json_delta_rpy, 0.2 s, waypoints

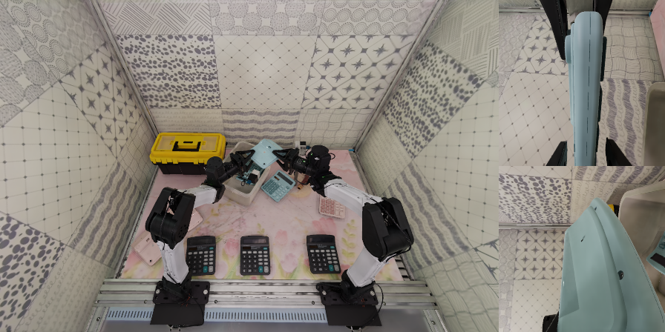R 455 -51 265, 56 82 -11, -2 -12 -99, 28. L 468 47 250, 61 -78 10, 3 -11 -99, 33. Camera -116 55 883, 64 1 -77, 1 -100 0

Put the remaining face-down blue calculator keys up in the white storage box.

{"right": {"position": {"x": 0.0, "y": 0.0, "z": -2.0}, "rotation": {"roll": -0.4, "pitch": 0.2, "yaw": -0.1}, "grip": 0.59}, "left": {"position": {"x": -0.1, "y": 0.8, "z": 0.1}, "rotation": {"roll": 0.1, "pitch": -0.2, "yaw": -0.1}, "grip": 0.00}}
